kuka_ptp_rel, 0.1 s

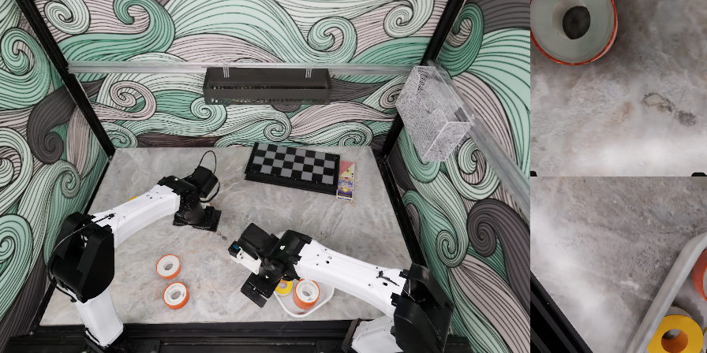R joints 56 81 60 -54 -2 -1, 156 -59 117, 11 24 -97, 85 -53 -3, 91. L joints -29 105 80 -53 -7 -20, 344 132 92, 23 1 -97, -15 -99 -4, 84. Camera -131 -65 888, 64 0 -77, 0 -100 1

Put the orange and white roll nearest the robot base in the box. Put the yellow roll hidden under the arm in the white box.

R: PTP_REL {A1 1.49, A2 2.43, A3 1.88, A4 0.76, A5 0.22, A6 0.48}
R: GRIP(92.0)
L: PTP_REL {A1 2.36, A2 0.07, A3 -0.27, A4 0.29, A5 0.60, A6 1.93}
L: GRIP(84.8)
